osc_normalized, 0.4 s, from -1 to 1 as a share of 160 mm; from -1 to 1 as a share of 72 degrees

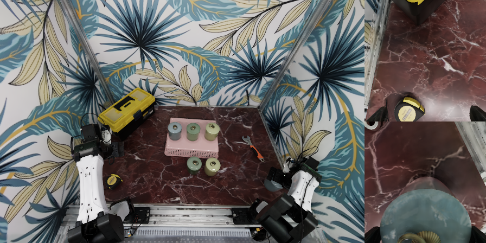R 143 -445 84, 20 -10 -97, -52 -85 -2, 88. L 243 385 207, 45 9 -89, 19 -98 0, 89. Camera -97 59 880, 62 -1 -79, 0 -100 2

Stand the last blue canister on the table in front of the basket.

[-0.012, 0.014, -0.061, 0.007, 0.010, 0.001, -1.00, 0.000, 0.000, 0.000, 0.000, 0.000, 0.000, -1.00]
